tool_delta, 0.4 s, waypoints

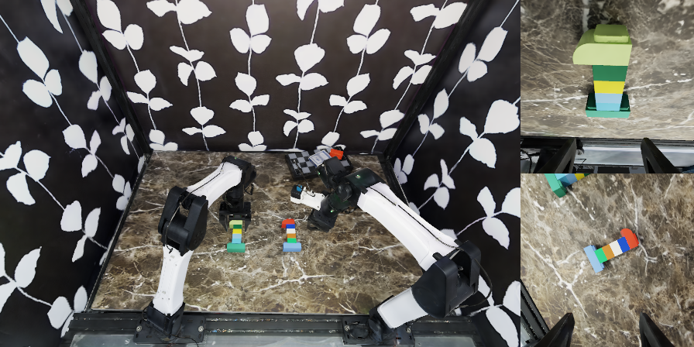R 177 700 396, -29 95 12, 44 2 90, 60. L -73 804 420, -1 93 -36, 100 1 0, 60. Camera 898, 1 77 64, 100 -1 0

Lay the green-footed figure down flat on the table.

R500500500500500500501 L496501489499502500501
